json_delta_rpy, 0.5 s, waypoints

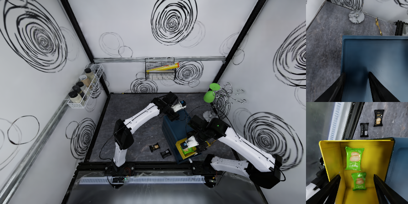R 97 -172 216, -1 17 -99, 93 36 5, 76. L 294 -96 237, 15 -57 -81, -94 -34 7, 53. Camera -129 73 893, 65 -1 -76, -1 -100 0

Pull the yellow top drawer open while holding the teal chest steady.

{"right": {"position": {"x": -9.3, "y": -2.7, "z": -6.6}, "rotation": {"roll": 0.2, "pitch": 0.0, "yaw": -0.7}, "grip": 1.00}, "left": {"position": {"x": 8.5, "y": 1.8, "z": -8.8}, "rotation": {"roll": 1.5, "pitch": -1.1, "yaw": 1.9}, "grip": 0.59}}
